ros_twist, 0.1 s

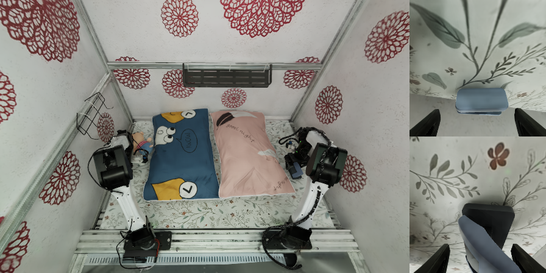R 356 -450 36, -17 0 -99, 12 -99 -2, 73. L 346 507 37, -13 38 -92, -94 -35 -1, 88. Camera -127 64 892, 64 -1 -77, -1 -100 1

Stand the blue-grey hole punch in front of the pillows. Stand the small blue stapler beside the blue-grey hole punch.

right_twist: {linear: {x: -0.002, y: -0.001, z: -0.024}, angular: {x: 0.00, y: 0.00, z: 0.00}}
right_gripper: {position: 0.073}
left_twist: {linear: {x: -0.001, y: 0.000, z: -0.013}, angular: {x: 0.00, y: 0.00, z: 0.00}}
left_gripper: {position: 0.088}
